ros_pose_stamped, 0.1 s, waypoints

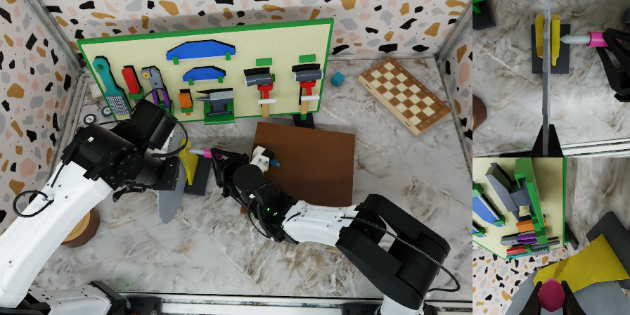R 344 81 136, 76 60 -26, -37 8 -92, 21. L 261 178 212, 29 -2 -96, -14 -99 -2, 2. Camera -13 -21 860, 44 7 -90, 3 -100 -6
right_pose: {position: {x: 0.3443, y: 0.0811, z: 0.1364}, orientation: {x: -0.654, y: 0.447, z: -0.182, w: 0.582}}
right_gripper: {position: 0.0210}
left_pose: {position: {x: 0.2615, y: 0.1783, z: 0.2117}, orientation: {x: 0.987, y: -0.072, z: 0.145, w: 0.001}}
left_gripper: {position: 0.0025}

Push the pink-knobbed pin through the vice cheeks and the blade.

right_pose: {position: {x: 0.3443, y: 0.0809, z: 0.1357}, orientation: {x: -0.655, y: 0.447, z: -0.184, w: 0.581}}
right_gripper: {position: 0.0000}
left_pose: {position: {x: 0.2834, y: 0.1746, z: 0.2178}, orientation: {x: 0.982, y: -0.070, z: 0.175, w: 0.005}}
left_gripper: {position: 0.0000}
